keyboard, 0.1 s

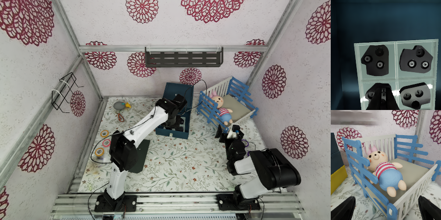R 368 739 478, 14 4 99, 99 1 -14, 94. L 31 705 475, 6 95 31, 98 0 -19, 6. Camera 882, 0 77 64, 100 0 0

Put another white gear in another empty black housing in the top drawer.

L> x6
